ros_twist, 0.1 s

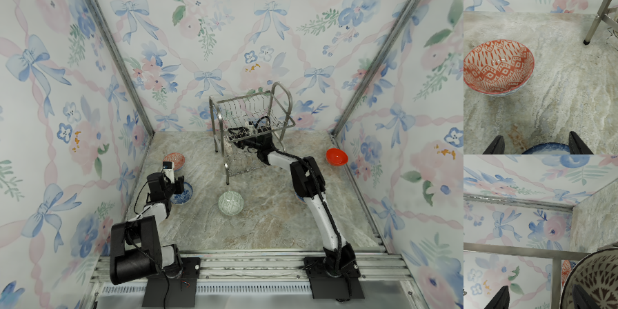R 575 87 171, 44 90 0, 11 -5 -99, 55. L 354 338 105, 86 -9 -51, -6 -100 8, 56. Camera -125 87 877, 63 -1 -78, -1 -100 1

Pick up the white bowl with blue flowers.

right_twist: {linear: {x: -0.105, y: -0.059, z: -0.021}, angular: {x: -0.13, y: -0.21, z: 0.21}}
right_gripper: {position: 0.056}
left_twist: {linear: {x: -0.084, y: 0.074, z: 0.026}, angular: {x: -0.27, y: 0.65, z: -0.23}}
left_gripper: {position: 0.056}
